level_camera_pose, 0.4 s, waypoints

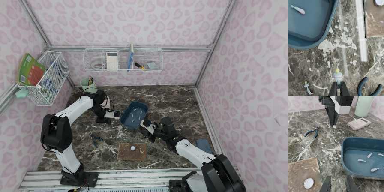R -13 730 349, -86 37 35, 36 -4 93, 22. L -229 775 421, 33 93 -13, -10 -10 -99, 7. Camera 877, 0 76 64, 100 0 0
R497682337414537535536496593022 L443694355533593487490490401007

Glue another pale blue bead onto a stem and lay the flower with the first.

R520696325445582518534502594023 L428713362502600497524497403000
